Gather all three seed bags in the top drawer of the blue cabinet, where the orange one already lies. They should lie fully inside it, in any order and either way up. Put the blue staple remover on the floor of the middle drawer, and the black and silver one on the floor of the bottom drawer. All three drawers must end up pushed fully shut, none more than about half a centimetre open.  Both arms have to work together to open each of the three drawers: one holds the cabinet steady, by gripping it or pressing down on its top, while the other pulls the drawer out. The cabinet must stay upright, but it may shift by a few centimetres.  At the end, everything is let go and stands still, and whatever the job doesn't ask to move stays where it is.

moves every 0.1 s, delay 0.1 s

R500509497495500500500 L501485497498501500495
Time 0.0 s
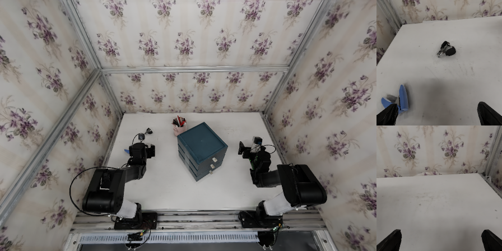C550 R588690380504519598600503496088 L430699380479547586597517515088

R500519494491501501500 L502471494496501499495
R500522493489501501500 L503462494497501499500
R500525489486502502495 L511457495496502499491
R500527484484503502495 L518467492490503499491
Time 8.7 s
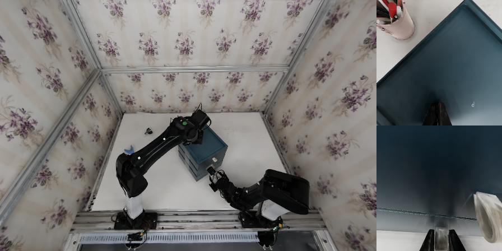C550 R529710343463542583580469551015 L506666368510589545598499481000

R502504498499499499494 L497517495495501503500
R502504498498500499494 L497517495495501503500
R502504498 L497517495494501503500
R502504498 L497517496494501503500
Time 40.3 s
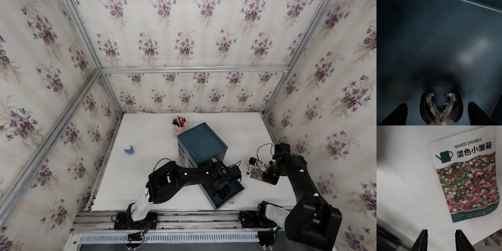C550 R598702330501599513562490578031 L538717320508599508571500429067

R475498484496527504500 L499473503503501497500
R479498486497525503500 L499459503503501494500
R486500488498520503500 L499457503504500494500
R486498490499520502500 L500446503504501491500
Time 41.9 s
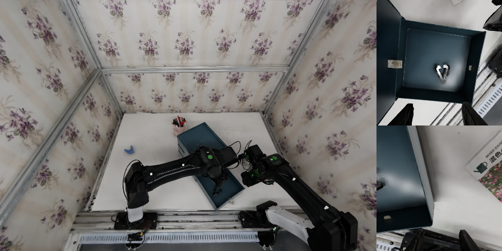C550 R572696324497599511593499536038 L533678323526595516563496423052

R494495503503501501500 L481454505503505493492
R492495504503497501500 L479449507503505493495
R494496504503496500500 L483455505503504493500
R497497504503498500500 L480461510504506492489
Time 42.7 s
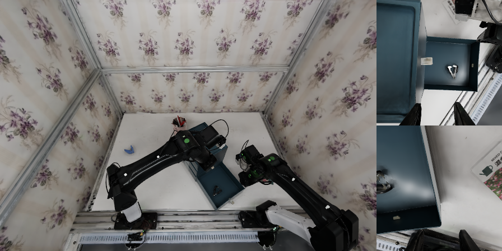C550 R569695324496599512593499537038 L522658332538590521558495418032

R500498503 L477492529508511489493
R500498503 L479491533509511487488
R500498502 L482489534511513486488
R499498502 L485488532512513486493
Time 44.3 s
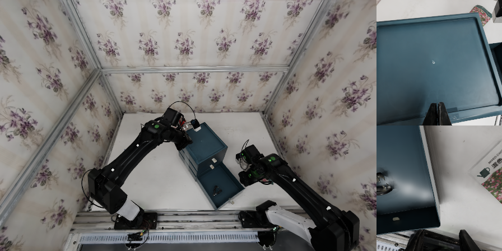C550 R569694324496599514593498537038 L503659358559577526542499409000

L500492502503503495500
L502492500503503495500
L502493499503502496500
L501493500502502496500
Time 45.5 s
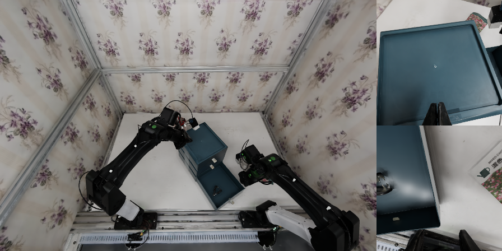C550 R569694324496599514593498537038 L503657359563572527539500408000

hold
R503501497501504497500 L495505507
R506501494503508493500 L491508514
R502502486506508490500 L488513519
R500502479508507488500 L489518521
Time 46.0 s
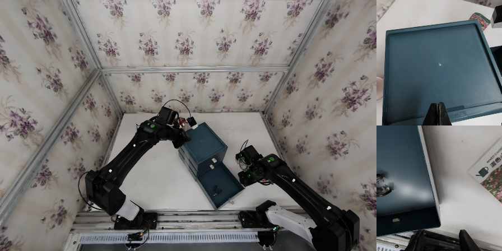C550 R568694324499599516593495535038 L501657361563572529540501408000

R497505472508504488500 L496517515
R498507470507504488500 L500514509498502501500
R497508471507503488500 L503510503
R496508473507502489500 L504509502
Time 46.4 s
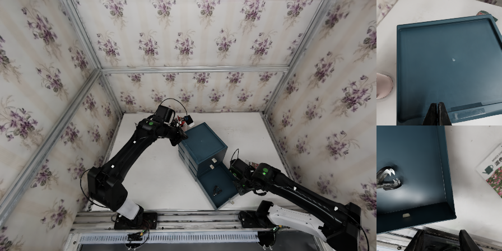C550 R562693316505597526591485540038 L498659365563572529540502408000

R490510476507500490500 L503509502
R485513478507498492500 L503509502
R492510487506501494500 L502508502
R488514491505500499500 L502506501
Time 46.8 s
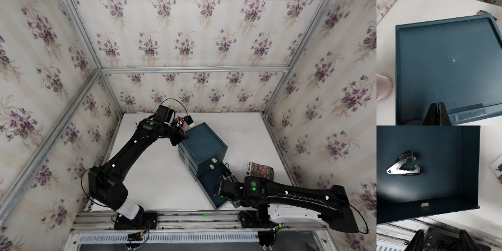C550 R554696307509595531585476547038 L498660365563572528539501408000

R483518493503498503500 L501503500
R486518495502496502500
R489523499502497501500
R491526502503498502500
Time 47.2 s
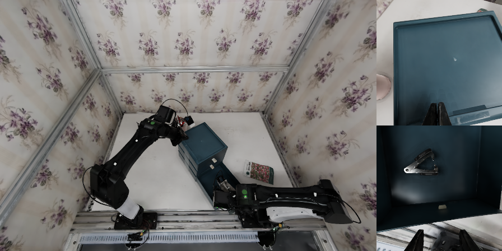C550 R548700304506594532584478549038 L498661366563573527539500408000

R490526511508496502500
R488524520513495503500
R483517530519495506500
R500500500500500500500
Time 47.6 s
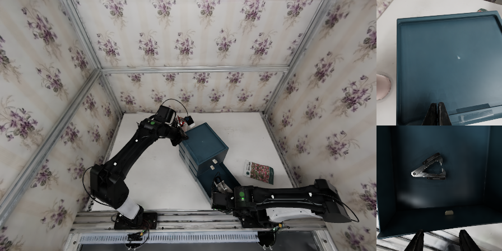C550 R544703306501593537584479549038 L498661366563573527539500408000

R500500500500500500500
R505498493496500498500
R507503496497500497500
R508503497498500497500
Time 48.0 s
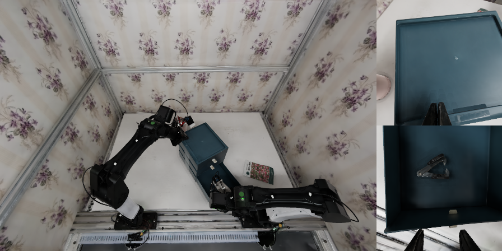C550 R541702307497592540585481549038 L498662366563573527539500408000

R508503498499500497500
R508503499499501497500
R508503499499501496500
R508502499499500497500
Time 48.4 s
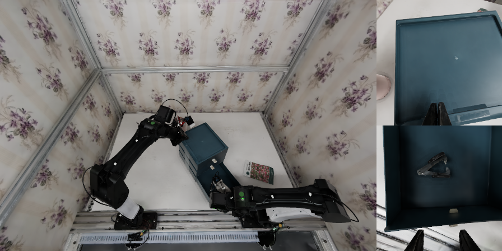C550 R542702306498592539585481550038 L498662366563573527539500408000

R506502499
R504502500
R503502500
R502501500
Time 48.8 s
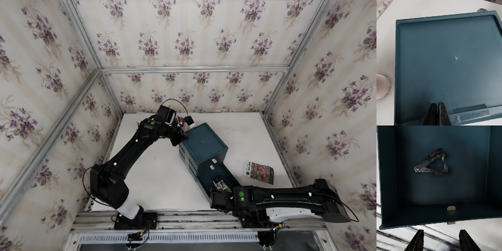C550 R543702306499592538584480550038 L498662366563573527539500408000

R502501500
hold
hold
hold
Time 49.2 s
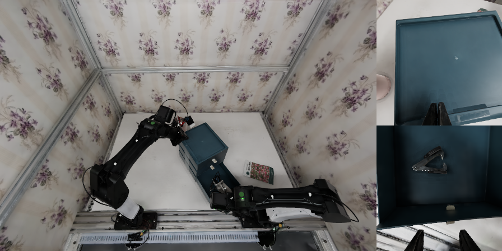C550 R543702306500592538584480550038 L498662366563573527539500408000

hold
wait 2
R506505500502500496507
R512510500504499492507
R515515502505499491507
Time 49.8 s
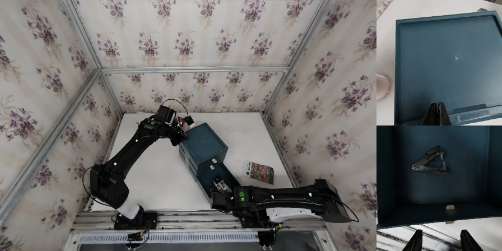C550 R544703306501592538584479550042 L498662366563573527539500408000

R514518505507499492500
R509518508508500496500
R503517510508500500500
R490509515510499506500
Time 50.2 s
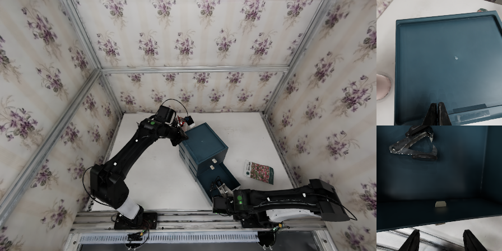C550 R550709306509591540581470551047 L498662366563573527539500408000

R480502520512498509500
R471495526516496513500
R469492531519495514500
R472492533520495513500
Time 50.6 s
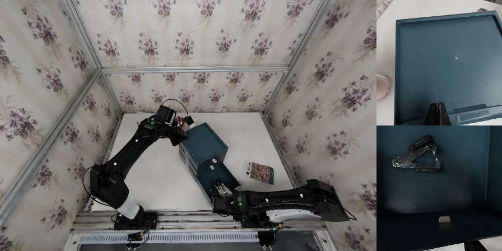C550 R547712309502588548581471551047 L498662366563573527539500408000

R473490533520495514500
R474489531519495514500
R475488529519495513500
R476487527518496513500
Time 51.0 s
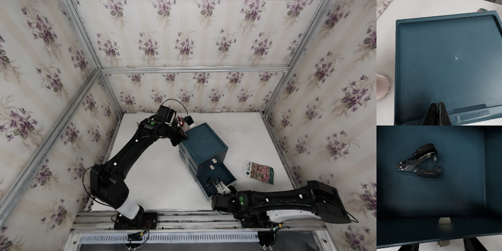C550 R543712316492580559581471551047 L498662366563573527539500408000

R477486525518497513500
R478486524517497513500
R478485522516497513500
R479484521515498512500
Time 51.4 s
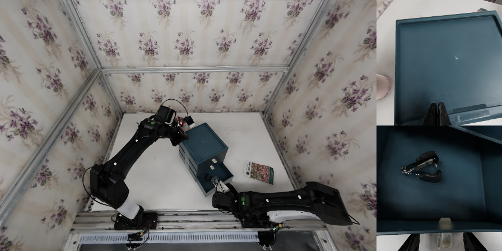C550 R540712321484572567580470552047 L498662366563573527539500408000

R479484520515498512500
R480484520514498512500
R481485520514498512500
R482485519513499511500
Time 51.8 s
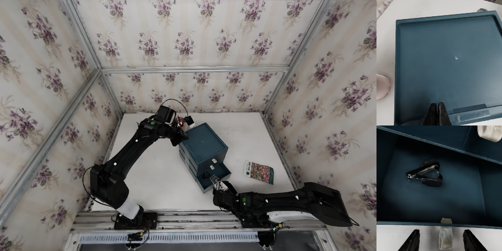C550 R537712325477564573580470552047 L498662366563573527539500408000

R482485518513499510500
R483484518512499510500
R483483517512499511500
R484483517511500511500
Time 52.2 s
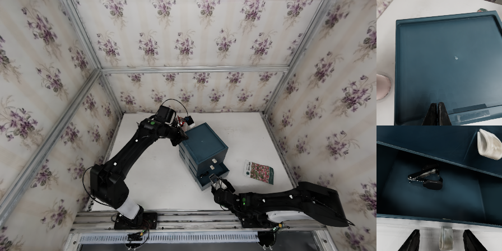C550 R535712328472558577580469552047 L498662366563573527539500408000

R484483516511500511500
R484483516511500511500
R485483515510499511500
R485483515510499511500
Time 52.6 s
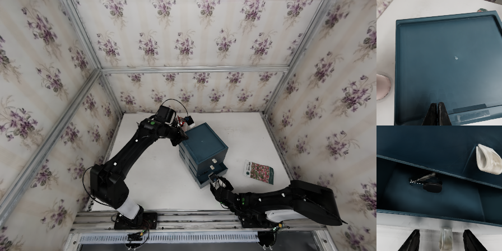C550 R534711331469552580580468552047 L498662366563573527539500408000

R484482515510499512500
R483483514509499511500
R483483514509498512500
R483483514508498512500
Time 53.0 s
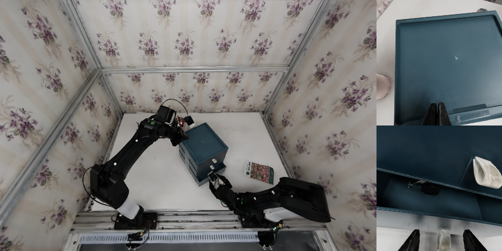C550 R532711335467546583580467550047 L498662366563573527539500408000

R483483513508497512500
R482484514508497511500
R482485514508497510500
R484485510506497509500
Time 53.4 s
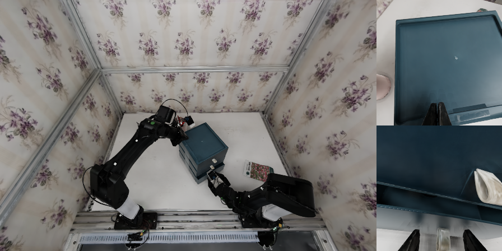C550 R531711338465542584580467550047 L498662366563573527539500408000

R484484510506498509500
R485485510505498509500
R486488512504499508500
R486488511504499507500
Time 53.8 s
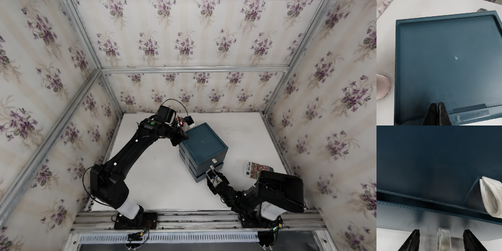C550 R530712340464540584580467550047 L498662366563573527539500408000

R486488510504499507500
R487490509503500506500
R488490508503500506500
R489489507503500506500
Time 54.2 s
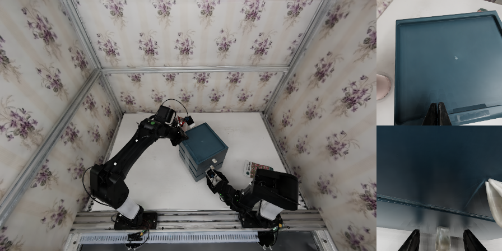C550 R529712341464540585580466550047 L498662366563573527539500408000

R489489506503499506500
R490489506503499507500
R490489506503500507500
R490489505503500507500
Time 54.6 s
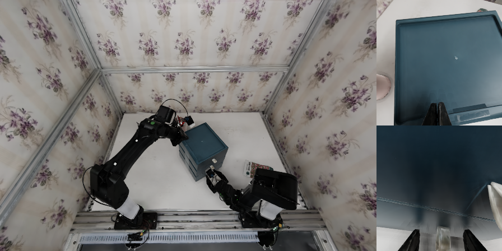C550 R529712342464539585580466550047 L498662366563573527539500408000

R490489505503500506500
R491489504502500506500
R491489504502500506500
R493490503502499505500
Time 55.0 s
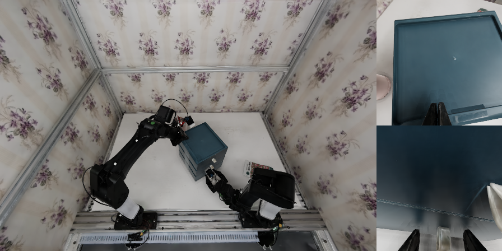C550 R528712342464538585580466549047 L498662366563573527539500408000

R495491502502499504500
R497494501501500503500
R498496501
R499498500
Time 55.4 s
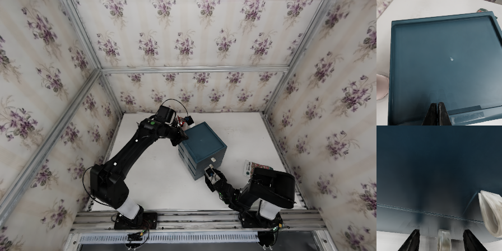C550 R527710343462536585581469549047 L498662366563573527539500408000

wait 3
R504503498499501498500 L500503500
R507506496497501496500 L500507501
R511507493495503494500 L500509501
R516510490494504492500 L500509501
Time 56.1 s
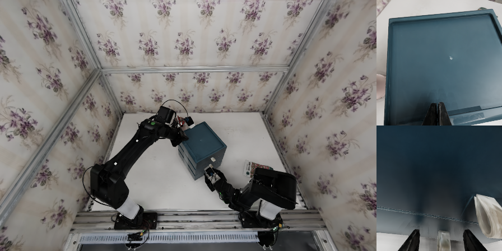C550 R526709343462535585582470549047 L498663366563573526539500408000

R519513487493504491500 L501507501
R522519485492504488500 L501506501
R524521486491504487500 L501505502
R524520487491504487500 L500508501
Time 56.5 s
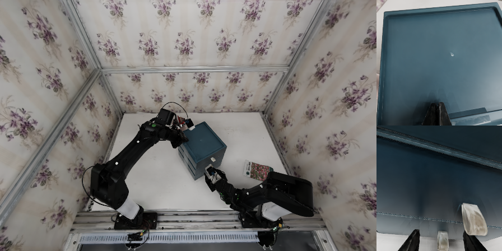C550 R526704341461535585583473549047 L498666366563573527539500408000

R522518488491503488500 L500511501
R520516489491503489500 L500515500
R518512491491502490500 L499514500
R517510492490502490500 L498514500497499502500
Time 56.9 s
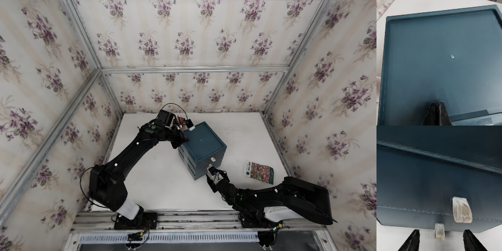C550 R528702339463539584584475549047 L499666366565570529539502408000

R516508493490501491500 L498515499496499503500
R516509493489501491500 L498514499496499503500
R512505495489500493500 L497515499496499503500
R509503497490500495500 L496515499496499503500
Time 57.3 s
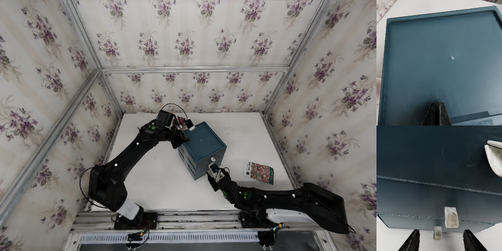C550 R529696339461540583584479549047 L499666366565570529539503408000

R506505498491500496500 L497514499496499503500
R505510500493500496494 L497514498495499504500
R504514503494500496494 L497514498495499504500
R504513505496500497500 L496514498496499503500
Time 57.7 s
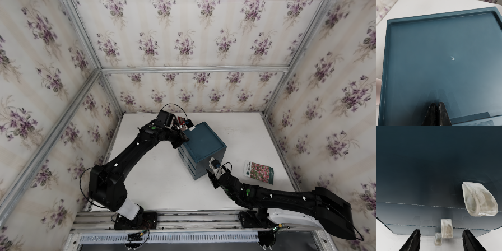C550 R528690340459541582585485550044 L499666366566569530538503408000

R502511505497499497500 L496513498496499503500
R500509504498499498500 L497513498496499503500
R499509503498499497500 L497513497495499503500
R502513502498500495500 L497513497495499503500
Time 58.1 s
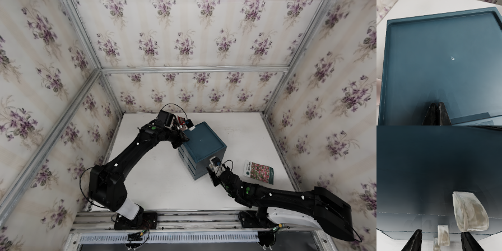C550 R528689342458540582586488550042 L499666366566569530538503408000

R505517503497500493500 L497513498496499503500
R507520503496501492500 L497512498496499503500
R507520502496501492500 L497512498496499503500
R506518499496500493500 L497513498495499503500
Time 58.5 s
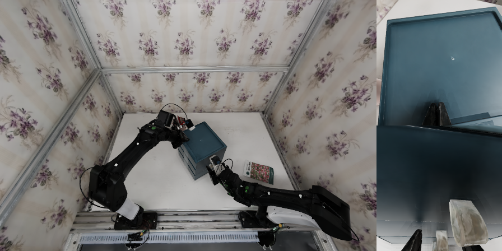C550 R528690344459540582586488549042 L499666366566569530538503408000

R505515498497500494500 L497513498496499503500
R505515498497500494500 L497512498496499503500
R505515498497500494500 L497512498496499503500
R505515498497500493500 L497513498496499503500
R505514498497500494500 L497512498496499503500
R505513498497500494500 L497512498496499503500
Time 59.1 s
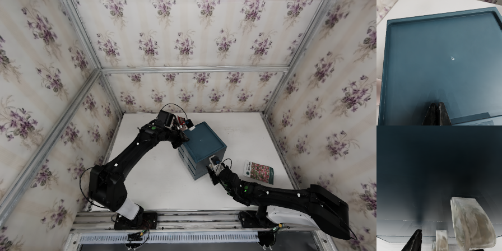C550 R528691344460541582586487549042 L499666366566569530538503408000

R505510498498500496500 L497513498495499503500
R504507499499500497500 L497513498495499503500
R502505499 L497512498496499503500
R502504499 L497512498496499503500
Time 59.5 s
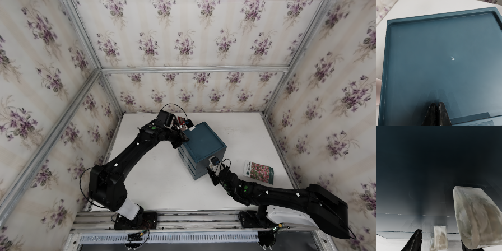C550 R528693344461544581586485549042 L499666366566569530538503408000

R502504499 L497512498496499503500
R502503499 L497512498496499503500
R502503499 L497512498496499503500
R501502499 L497512498496499503500
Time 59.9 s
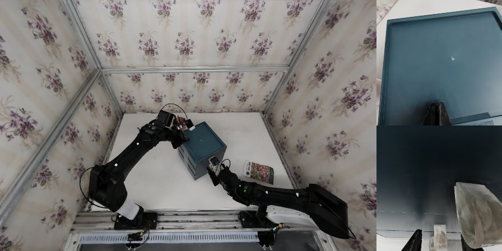C550 R529694344461544581586484549042 L499666366566569530538503408000

L497512498496499503500
L497512498496499503500
L497512498496499503500
R499499500500500500465 L497512498496499503500
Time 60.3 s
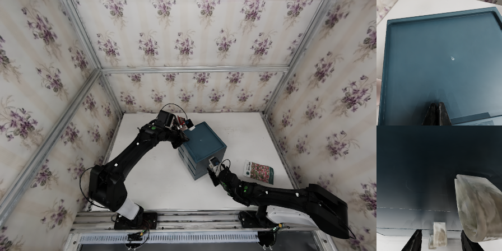C550 R529694344462545581586484549042 L499666366566569530538503408000

R499498500500500500465 L497512498496499503500
R499498500500500500483 L497512498496499503500
R500498501500500500494 L497512498496499503500
R500498501500500500494 L497512498496499503500
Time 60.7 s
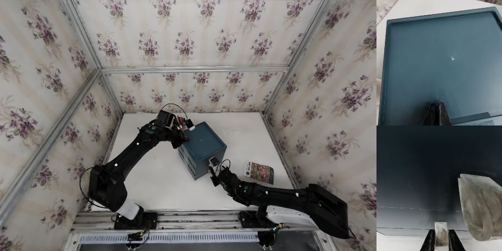C550 R529694343461545581585484550014 L499666366566569530538503408000

R500498501500500500494 L497512498496499503500
L497512498496499503500
L497512498496499503500
R503502498498501498490 L497512498496499503500
R506506496496501496490 L497512499496499503500
R510507491494502494490 L497512498496499503500
R513509488492502492490 L497512498496499503500
R516509485491503491490 L497512498496499503500
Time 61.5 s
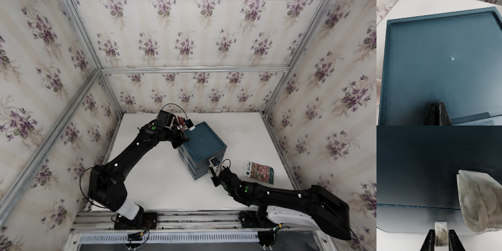C550 R530694342461547579585485550014 L499666366566569530538503408000

R517509485491504490490 L497512499496499503500
R518509484491504490490 L497512499496499503500
R518509484491504489490 L497512498496499503500
R519509483491504489490 L497512498496499503500
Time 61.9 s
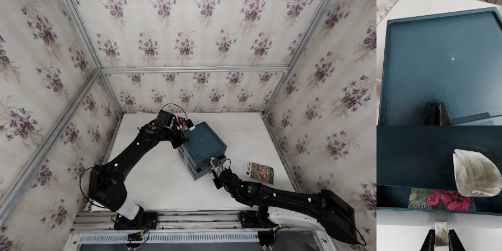C550 R532695338464555575585486551014 L499666366566569530538503408000

R519508483490504488490 L497512498496499503500
R520508483490504488490 L497512498496499503500
R521508482489504487490 L497512498496499503500
R522508481489504487490 L497512498496499503500
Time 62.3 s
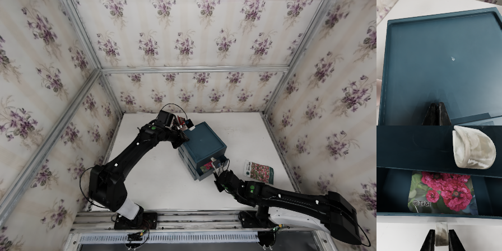C550 R534695334468563571585487551014 L499666366566569530538503408000

R523508480488504487490 L497512498496499503500
R524507479488504486490 L496512498496499503500
R526507477487504486490 L496512498496499503500
R527507476487504485490 L497512498496499503500
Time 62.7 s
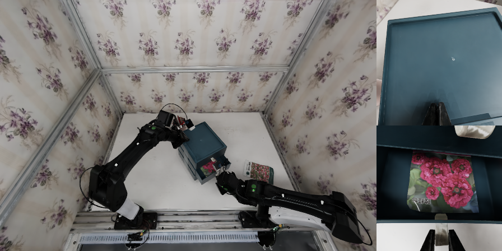C550 R537695329473572564585487551014 L499666366566569530538503408000

R528506475486505485490 L497512498496499503500
R529506473485505485490 L497512498496499503500
R530506472484505484490 L497512498496499503500
R531505470483505484490 L497512498496499503500
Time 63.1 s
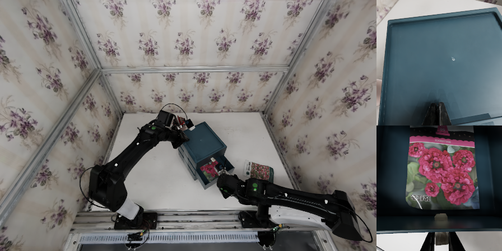C550 R540695323480581554585487551014 L499666366566569530538503408000

R532504468483505483490 L497512498496499503500
R535504464482505483490 L497512498496499503500
R537503461481506482490 L497512498496499503500
R537502460482506483490 L497512498496499503500
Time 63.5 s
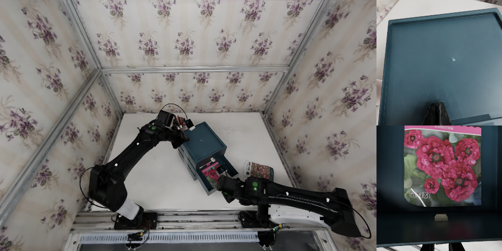C550 R544695315488590542585488551014 L499666366566569530538503408000

R537502459483506483490 L497512498496499503500
R532502466486504486490 L497512497495499503500
R527502473489503488490 L496512497495499503500
R523502482492502489490 L496512497495499503500
